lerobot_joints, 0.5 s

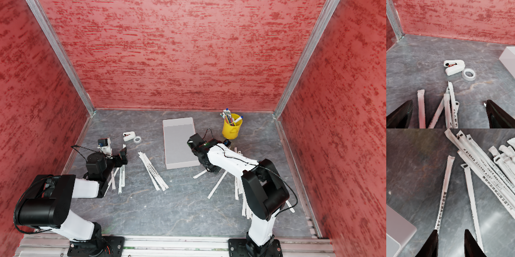R joints 35 103 73 -53 26 78, 329 -164 87, 35 -31 -88, -69 -73 -2, 29. L joints 2 90 20 51 0 -5, 386 310 96, 94 2 -34, 4 -100 8, 90. Camera -121 -55 894, 63 0 -78, 1 -100 1
{"right_j1.pos": 35.5, "right_j2.pos": 103.1, "right_j3.pos": 73.0, "right_j4.pos": -52.7, "right_j5.pos": 26.4, "right_j6.pos": 77.8, "right_grip.pos": 33, "left_j1.pos": 1.6, "left_j2.pos": 89.9, "left_j3.pos": 19.7, "left_j4.pos": 50.6, "left_j5.pos": 0.2, "left_j6.pos": -5.3, "left_grip.pos": 100}

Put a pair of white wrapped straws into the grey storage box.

{"right_j1.pos": 35.0, "right_j2.pos": 103.8, "right_j3.pos": 73.1, "right_j4.pos": -54.2, "right_j5.pos": 28.2, "right_j6.pos": 78.9, "right_grip.pos": 33, "left_j1.pos": 1.6, "left_j2.pos": 89.9, "left_j3.pos": 19.7, "left_j4.pos": 50.6, "left_j5.pos": 0.2, "left_j6.pos": -5.3, "left_grip.pos": 100}
